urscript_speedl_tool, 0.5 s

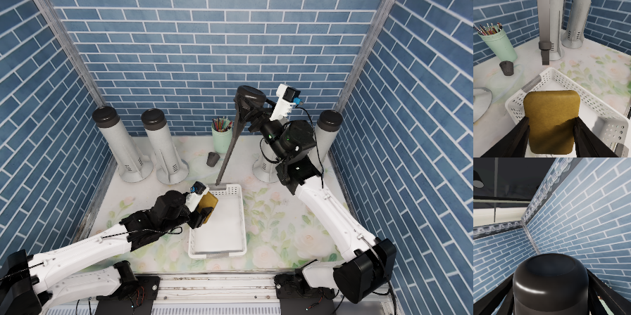R 44 359 510, -52 -35 78, 64 44 63, 86. L -104 698 359, 58 54 61, 72 1 -70, 59. Camera 881, 1 77 64, 100 -1 0

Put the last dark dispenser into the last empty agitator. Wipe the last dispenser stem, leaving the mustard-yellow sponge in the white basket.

speedl(in_tool([0.061, 0.141, 0.102, -0.29, 0.28, -0.05]), a=5) # right
rq_move(132) # right
speedl(in_tool([-0.025, 0.040, 0.088, 0.31, -0.66, -0.53]), a=5) # left
rq_move(204) # left
